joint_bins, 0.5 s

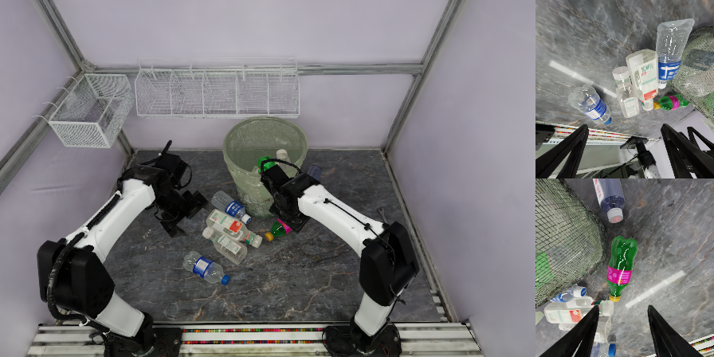R joints 37 99 85 -63 12 75, 315 -109 142, 29 -4 -96, -62 -77 -16, 64. L joints -15 92 81 -70 16 -58, 294 175 164, 6 -31 -95, 65 -71 27, 89. Camera -121 -40 885, 62 0 -78, -1 -100 0

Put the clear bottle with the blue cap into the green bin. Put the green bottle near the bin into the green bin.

154 182 180 101 127 176 174 152 134 88 132 133 118 248
